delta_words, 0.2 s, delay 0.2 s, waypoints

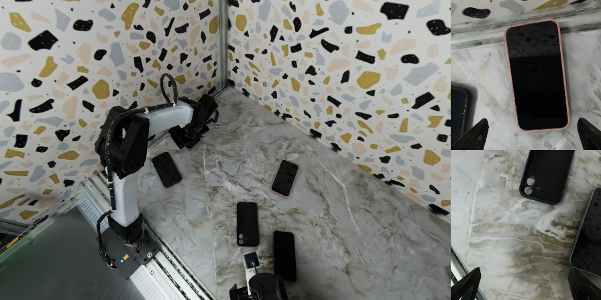R 78 690 -20, -11 89 44, 97 0 24, 92. L -154 713 489, -31 91 27, 74 5 67, 92. Camera 769, 0 86 51, 100 0 0

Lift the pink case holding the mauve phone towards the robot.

R tipaway 0 open 1 L left 8 away 22 tipaway 6 ccw 6 tipleft 3 open 1
